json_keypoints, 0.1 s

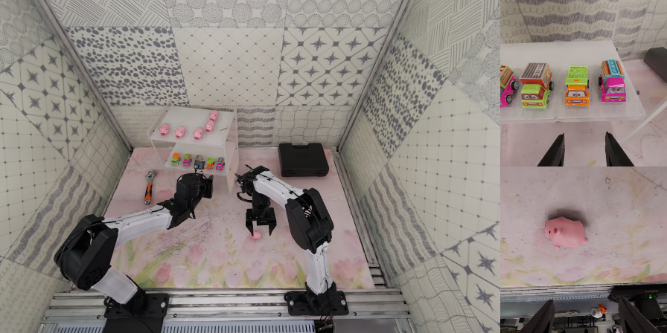R 222 -121 93, -43 -5 -90, 2 -100 5, 62. L 418 96 178, 90 -20 -38, -22 -98 -2, 40. Camera -119 -69 903, 63 -1 -77, -1 -100 1
{"right": {"points": [272.6, -114.4, 201.5, 220.7, -79.4, 91.1, 222.4, -161.7, 95.0]}, "left": {"points": [309.3, 119.5, 223.3, 411.2, 66.7, 177.2, 424.4, 125.0, 178.5]}}

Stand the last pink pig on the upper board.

{"right": {"points": [226.6, -170.0, 210.5, 175.3, -134.0, 100.0, 180.5, -217.2, 101.9]}, "left": {"points": [264.5, 120.8, 216.8, 345.1, 46.7, 159.7, 373.2, 98.0, 162.7]}}
